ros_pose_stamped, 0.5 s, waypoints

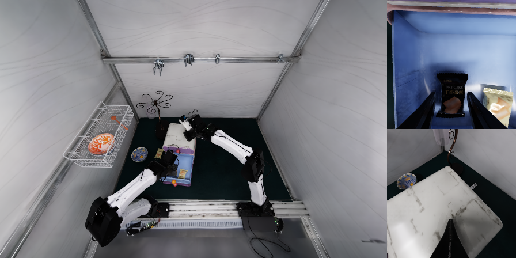R 403 107 240, 51 52 -68, 71 -70 0, 0. L 214 204 105, 41 -6 -91, -13 -99 1, 53. Camera -111 63 903, 64 -1 -77, -1 -100 0
right_pose: {position: {x: 0.4033, y: 0.1069, z: 0.2401}, orientation: {x: -0.846, y: -0.355, z: -0.367, w: 0.156}}
right_gripper: {position: 0.0000}
left_pose: {position: {x: 0.2142, y: 0.2041, z: 0.1050}, orientation: {x: 0.975, y: -0.063, z: 0.211, w: 0.016}}
left_gripper: {position: 0.0531}

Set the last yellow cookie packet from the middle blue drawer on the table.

right_pose: {position: {x: 0.4039, y: 0.1076, z: 0.2315}, orientation: {x: -0.850, y: -0.357, z: -0.358, w: 0.150}}
left_pose: {position: {x: 0.1753, y: 0.1602, z: 0.1749}, orientation: {x: 0.962, y: -0.058, z: 0.248, w: 0.095}}
left_gripper: {position: 0.0588}
